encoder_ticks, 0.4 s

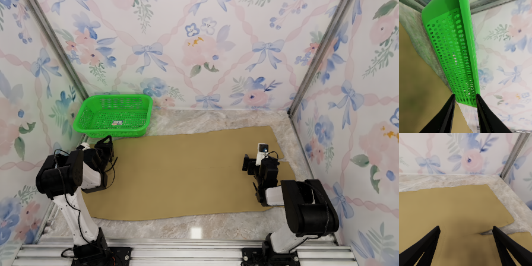R joints 2 92 21 50 4 0, 390 -307 74, 93 -6 -38, -5 -100 3, 93. L joints 14 119 38 73 12 -77, 473 388 79, 99 3 -13, 14 -19 97, 39. Camera -119 -43 876, 63 0 -78, 0 -100 1
2067,3095,2285,2612,2098,2050,93,2211,3396,2477,2882,2188,1176,39

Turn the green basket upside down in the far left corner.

2067,3095,2285,2612,2098,2050,93,2208,3470,2586,2925,2181,1027,38
